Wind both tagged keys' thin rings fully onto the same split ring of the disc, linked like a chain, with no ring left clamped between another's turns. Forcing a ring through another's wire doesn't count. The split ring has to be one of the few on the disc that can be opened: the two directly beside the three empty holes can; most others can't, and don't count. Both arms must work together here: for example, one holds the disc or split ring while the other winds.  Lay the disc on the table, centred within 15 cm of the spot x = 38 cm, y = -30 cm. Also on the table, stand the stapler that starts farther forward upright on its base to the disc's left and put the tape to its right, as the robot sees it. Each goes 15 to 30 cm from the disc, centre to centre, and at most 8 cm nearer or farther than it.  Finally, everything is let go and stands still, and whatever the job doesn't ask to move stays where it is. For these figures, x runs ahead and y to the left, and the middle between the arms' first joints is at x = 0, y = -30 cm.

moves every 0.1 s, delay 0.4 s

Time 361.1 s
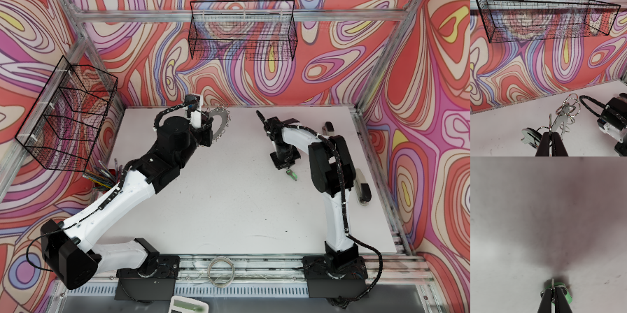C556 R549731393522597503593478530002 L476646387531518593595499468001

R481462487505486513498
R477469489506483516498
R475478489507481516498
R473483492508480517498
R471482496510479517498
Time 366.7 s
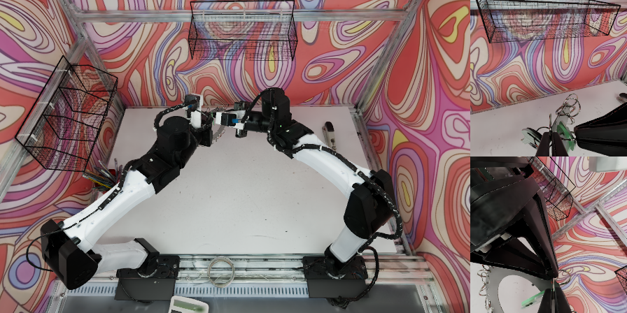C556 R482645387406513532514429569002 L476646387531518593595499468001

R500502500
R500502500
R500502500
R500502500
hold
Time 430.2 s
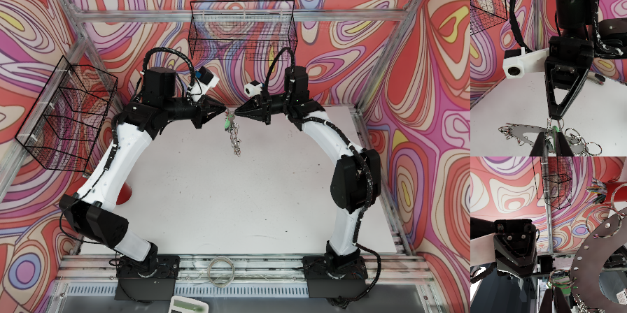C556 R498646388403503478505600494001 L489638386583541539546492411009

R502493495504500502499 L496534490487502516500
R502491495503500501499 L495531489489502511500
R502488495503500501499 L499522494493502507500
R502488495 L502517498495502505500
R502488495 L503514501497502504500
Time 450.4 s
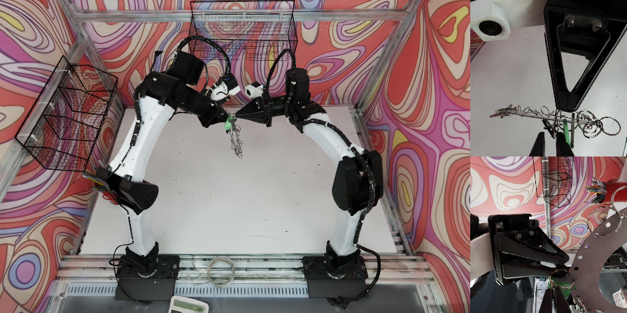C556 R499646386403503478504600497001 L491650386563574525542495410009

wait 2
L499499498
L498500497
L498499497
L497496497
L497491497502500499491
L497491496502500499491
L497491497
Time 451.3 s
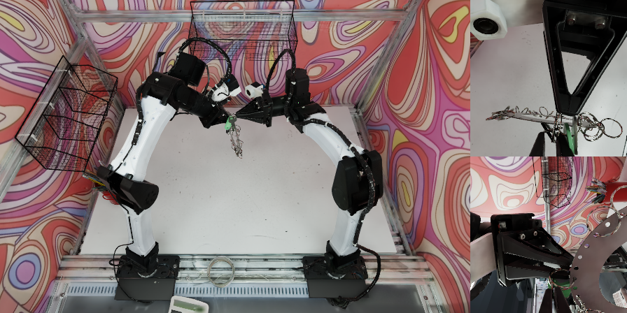C556 R499647386403503478504600497001 L492652387562574524542494409009

L497491497
L497491497
L497491497
L497491497
L497492497
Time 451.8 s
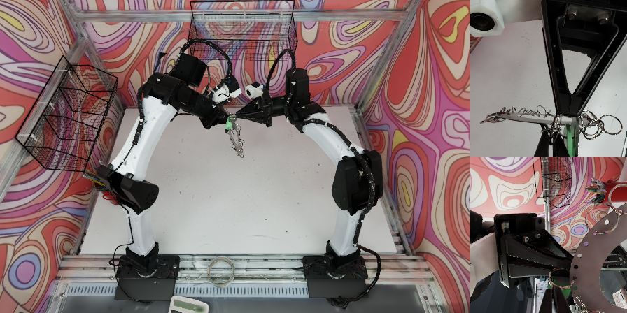C556 R499647387403503478504600497001 L492652386562575523542493409003

L498493497
L498494498
R499503501 L499495498
R499503501 L499495499
R499503502 L500496500
R500503502 L500496500
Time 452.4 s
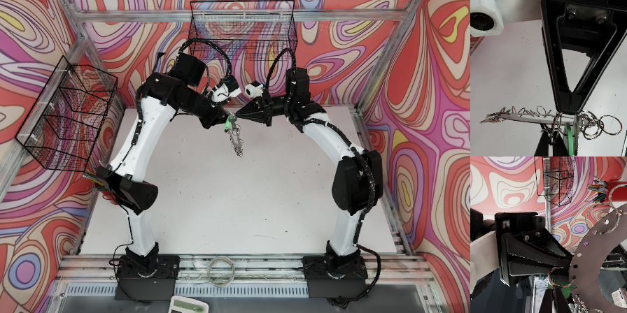C556 R499646386403503476503600499001 L492651386563574524542494409003

R500503502 L501496500
R500503501 L501496501
R500503501 L501496501
R500503501 L501497501
R500503501 L502497501
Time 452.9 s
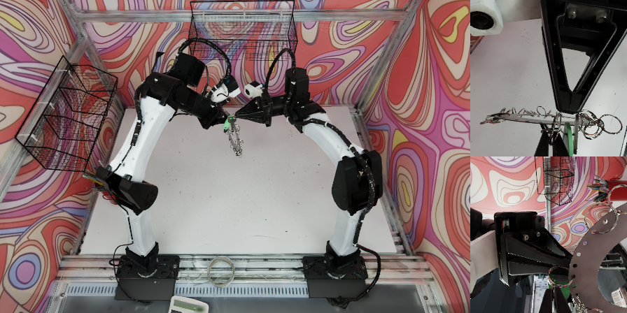C556 R498646386403503476503600499001 L491651385562575524542494409003

R500503501 L502497501
R500503501 L502497501
R500503501 L502497501
R500503501 L502497501
R500503501 L502497501501500498514
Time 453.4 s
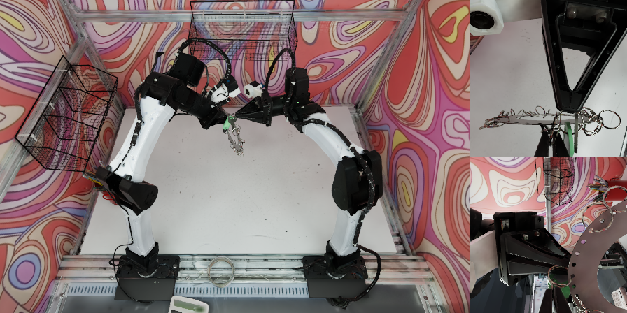C556 R498646386403503476503600499001 L491651385562575524542494409003

R500503501 L501497501501500498508
R500502500 L502498501
R501495497503498502499 L500509501497499502500
R501491496505497503499 L500521504494499504500
R501491496505497503499 L499524505493498505500
R501492496505497503499 L499524505493498505500
R501495496504497502499 L499524505493501504500
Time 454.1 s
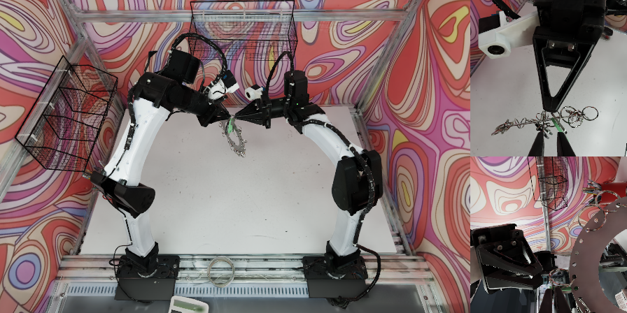C556 R498649387402504480506600493001 L492644384567569528540498409011

R501498496502498501499 L498520503494504503500
R500500496 L498515501495507502500
R500501495 L499512499495508501500
R499502495 L500507497497510499500
R499504496 L500503494497511498500
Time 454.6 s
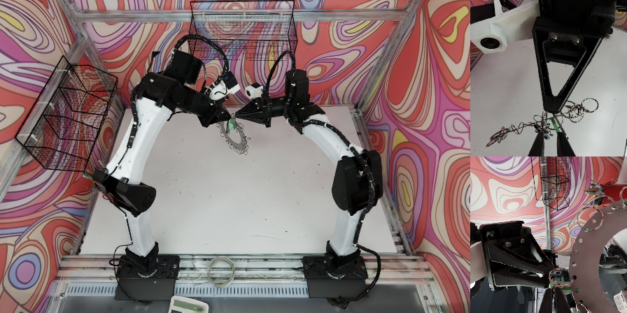C556 R499648388402503480504600496001 L492647385566571526540496408011

R498502496 L499498493499509498500
R498500497 L499497493499506498500
R498499497 L499497492499504499500
R498499497 L499497494
R498500497 L499497495
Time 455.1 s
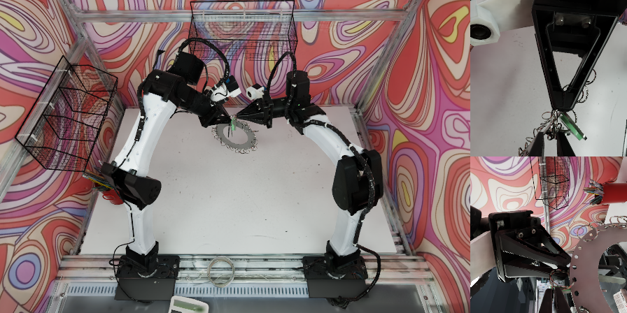C556 R499649387402503479504600495001 L492652387566573517533492406010

R498500497 L499496495
R499500497 L499497497
R499499497 L499499498
hold
hold
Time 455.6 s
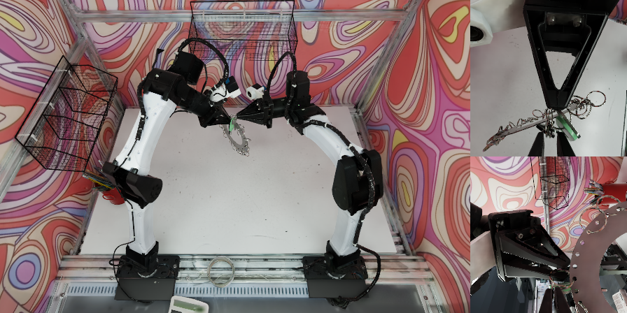C556 R499649387402503479504600496001 L492652386567573514529492405010

hold
hold
hold
hold
hold
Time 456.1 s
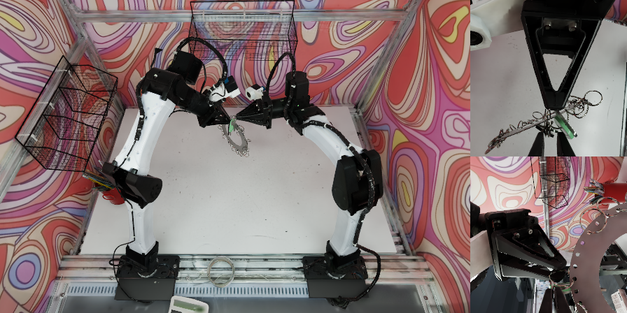C556 R499649387402503478504600497001 L492651385568572514528491404010

L500502501
L500503502
L500502503
L500501503
L500499503
L500499503
L500499503
L500499503
L500499503
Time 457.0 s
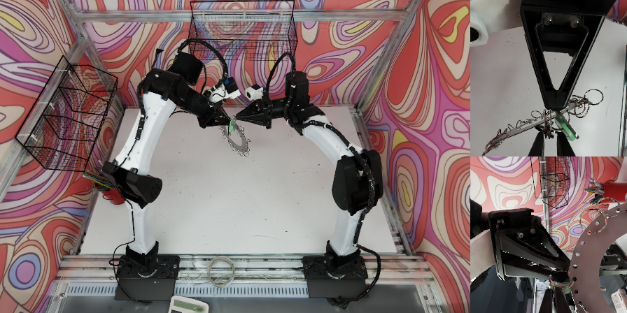C556 R499649387402503478504600497001 L492652385568572512528490405010

L500500502
hold
hold
L499498500
L499497499
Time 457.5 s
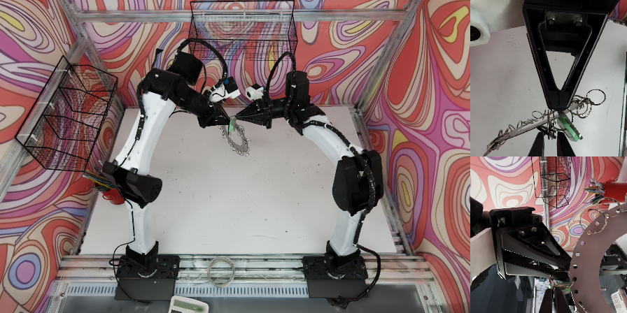C556 R499648386402503478504600497001 L492652386568572513528490405010

L499498499
L499498499
L500497498
L500496498
L500496498
L499496498
L500496498
L499496498
L499496498
L500498497
L500500498
L500502499
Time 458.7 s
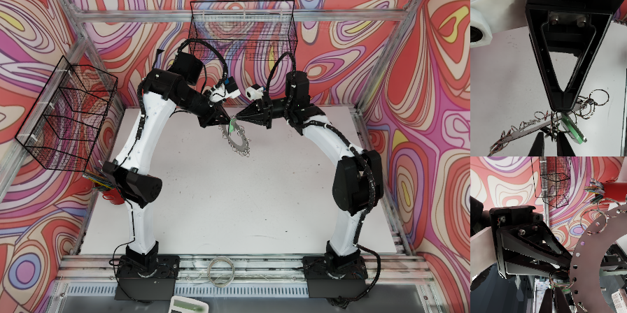C556 R499649386402503478504600497001 L492653386568572513528491404010

hold
hold
hold
hold
L500501500500499500490
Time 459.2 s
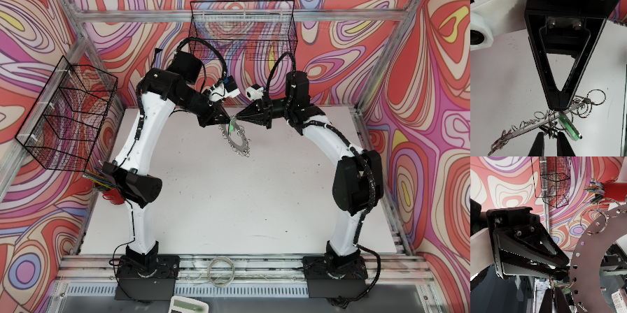C556 R499649386402503478504600497001 L492652386568572514528491404010

L500501500500499500490
hold
hold
hold
hold
hold
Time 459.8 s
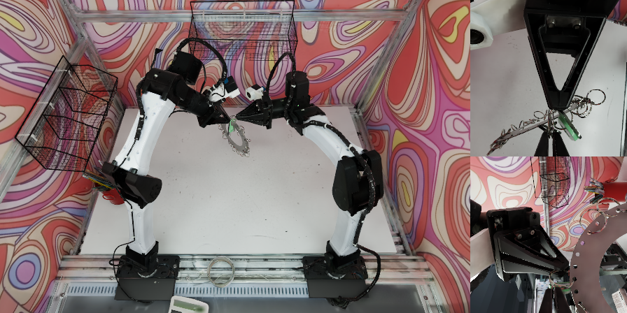C556 R499649386402503478504600496001 L492652386568572514528491404003

hold
hold
R500498501 L499498501501500497498
R500496501 L498496501502500494498
R500494501 L499494500503500491498
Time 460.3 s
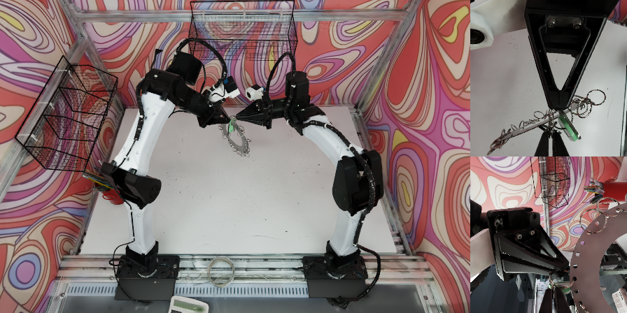C556 R499649386402503478504600496001 L492652386568572514529491405003

R500492501 L500492500503500488498
R501490502 L501489501504500485498
R501487502 L502486502505500483498
R501484502 L503483503506500481498
R502483503 L503481504507500480498
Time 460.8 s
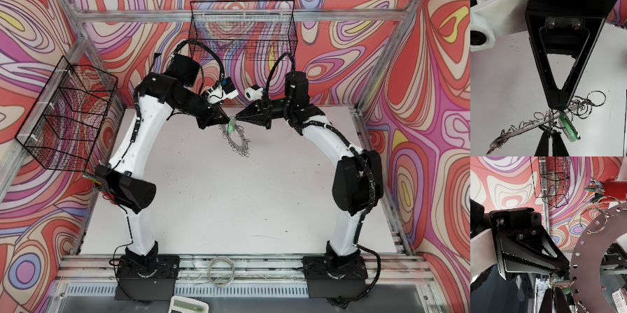C556 R498649386403503478504600496001 L491652385571569516529492405003

R502482503 L503480505507500479498
R502483503 L503480505507501478498
R502483503 L503480505507501478498
R503483503 L503479505508501477498
R503482503 L503478505508501477498
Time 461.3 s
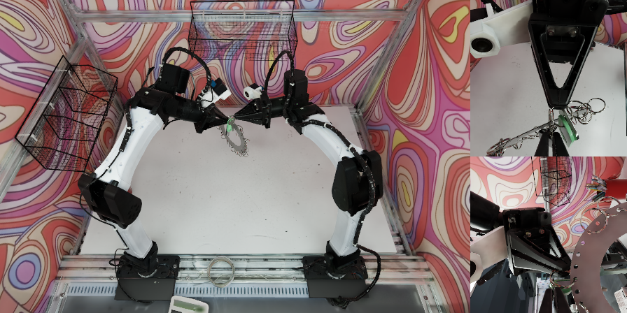C556 R498647385403503477504600496001 L491651385581555521530492405003

R503481503 L503477505509501476498
R502481503 L502476505509500476498
R502483503 L502477505510500476498
R502484503 L501477506509500477498
R502484504 L501477506510500477498
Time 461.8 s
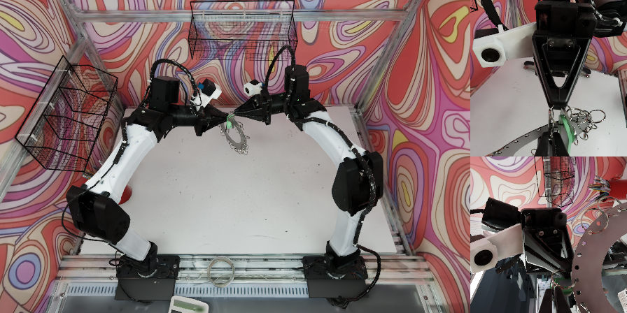C556 R498642386403503478505600495002 L492647385591532525530491405003

R502485504 L500477506510500478498
R502486503 L499477505510499478498
R502487503 L499477505509498479498
R503489505 L500479506510498479498
R503491506 L500480507510497479498
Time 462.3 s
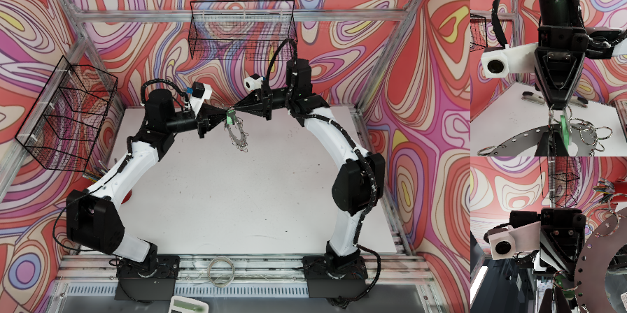C556 R498637386402504479504600496002 L493643385596504528528490404003

R503493506 L499482508509497479498
R503494506 L498483508508496480498
R503494506 L497483508508495480498
R502494506 L496483508508495481498
R502495506 L496484508507494482498
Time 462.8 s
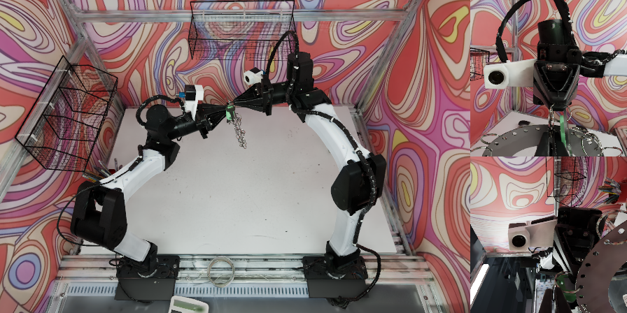C556 R497632385402503478504600498002 L494638385594479526525491404003

R502497506 L495486508506494483498
R502499506 L495488508505494484498
R502502506 L495491508504495488498
R501504507497499500499 L495494508503495491498
R501506507497499499499 L495495508502495494498
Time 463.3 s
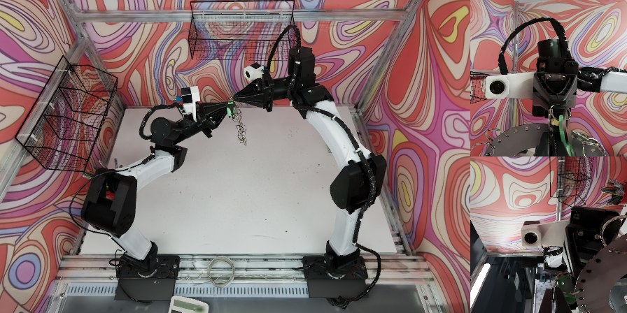C556 R498628385402503479503600500002 L495634386589460524523493403003

R501506507 L495496508502495495498
R501507507 L495497508502495495498
R502507506 L496497507502496496498
R502506505 L497497506502496496498
R501504503 L496494504502496497498
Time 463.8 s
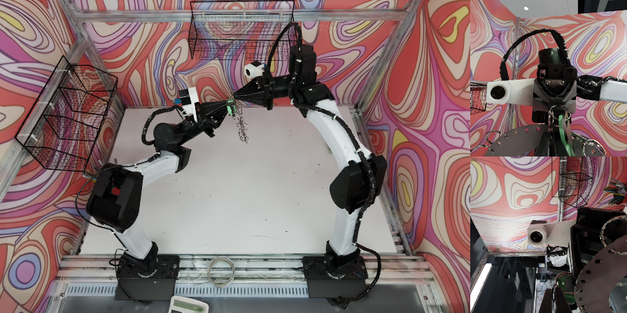C556 R498626385402503479503600499002 L495633385585453524523493403003

R501502501 L496493502502497497498
L495492502502497498498
L495493502502497498498
R500502501 L495493502502497498498
R500502501 L496493502502498498498
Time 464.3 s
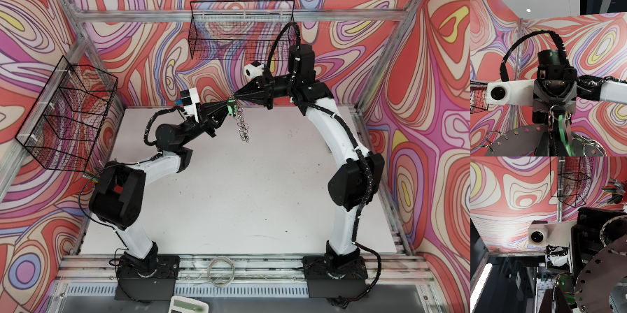C556 R498627387403503478504600498002 L495634387584451525524492403003

R500502501 L496493502502498498498
R500502501 L496494502502498498498
R500502501 L496494502502498498498
R500502501 L496494501502498498498
R500502500 L496494501
R500502500 L496494501
R500502500 L496494501
R500502500 L497494501
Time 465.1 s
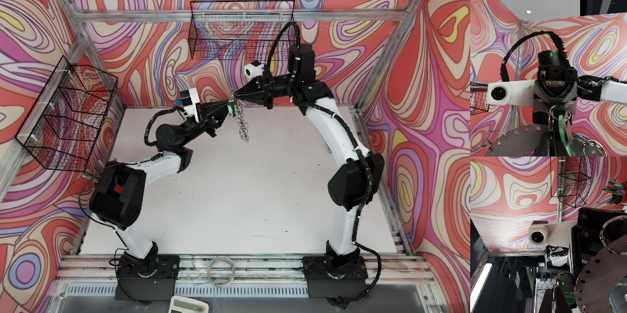C556 R498627387403503478504600499002 L495634387583451525525492403003

R500502500 L497494501
R500502500 L497494501
R500502500 L497494501
R500502500 L497494500
L497495500
R500502500 L497495500
R500502500 L497495500
R500502500 L497495500
R500502500 L498495500
R500502500 L498495500
R500502500 L498496500
R500503500 L498496500
R500503500 L498496500
R500503500 L498497500
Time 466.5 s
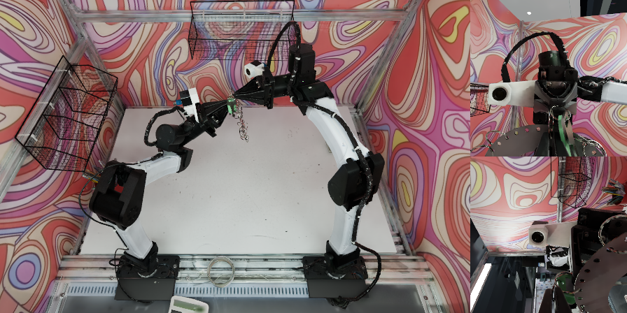C556 R498627387403503478503600499002 L495633387583450526525493404003

R500503500 L498497500
R500503500 L498497500
R500503500 L498497500
R500504500 L498497500
R500504500497500499499 L498498500
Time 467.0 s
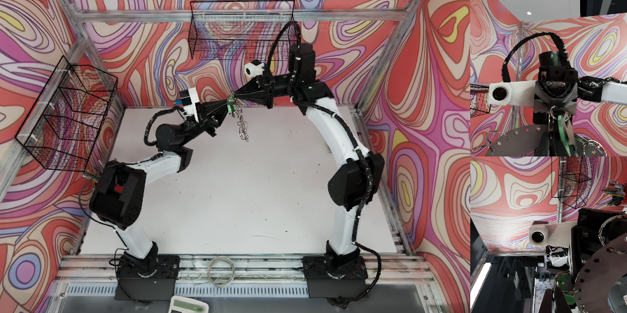C556 R498627387402503478503600500002 L495633387583450526526493404003

R500504500497500499499 L499498499
R500504500497499499499 L498498499499500503498
R500504500497499499499 L498498499498500508498
R500504499497499499499 L498498499496500513498
R500505499496499499499 L497500498494501518498
R500507499496498499499 L498501498492502521498
R500508498495498499499 L498502498491503523498
R500509497494498499499 L499504497491503524498
R500510496493497498499 L499506495491503524498
R500510494492497498499 L499506493491504524498
R499509492491496498499 L499505491492504523498
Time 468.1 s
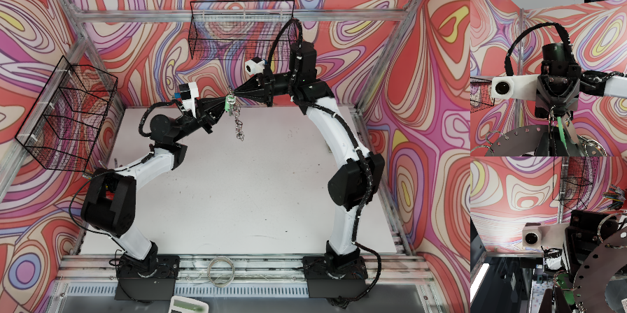C556 R498625388402503480502600504002 L494631388588462528527494404003

R498509491491495498499 L499506490494505517498
R498509488491494497499 L499507487496505511498
R498508486491493497499 L499506486498506507498
R497507486493493498499 L500505486498506505498
R497506487494493499499 L500504486498506503498
